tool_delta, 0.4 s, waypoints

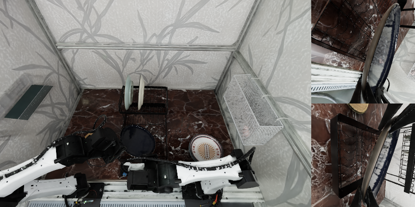R -42 671 233, -31 63 71, -1 -75 66, 7. L -141 653 265, 49 79 36, 62 -61 50, 6. Camera 883, 1 77 64, 100 -1 0

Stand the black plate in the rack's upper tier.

R506502502499501502493 L501502498499500499536
